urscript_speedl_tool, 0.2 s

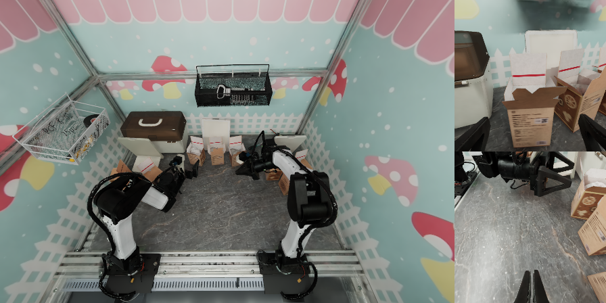R 53 651 403, -86 51 -2, -2 2 100, 2. L -202 672 494, 30 -2 96, 96 1 -30, 93. Camera 795, 0 77 63, 100 0 0

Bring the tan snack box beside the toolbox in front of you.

speedl(in_tool([0.000, 0.000, 0.000, 0.00, 0.00, 0.00]), a=5) # right
rq_move(250) # right
speedl(in_tool([-0.022, 0.009, 0.025, -0.02, -0.04, 0.00]), a=5) # left
rq_move(1) # left
